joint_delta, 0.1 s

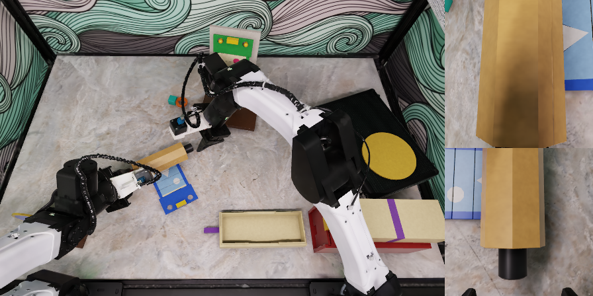R joints 34 142 125 -64 -33 -84, 377 58 68, -19 53 -83, 86 49 12, 57. L joints -12 71 13 15 5 58, 283 227 42, 70 -24 -67, -70 -40 -59, 24. Camera 11 -5 708, 47 -1 -88, 0 -100 1

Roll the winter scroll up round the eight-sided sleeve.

R519508452563509527501 L500500500500500500476
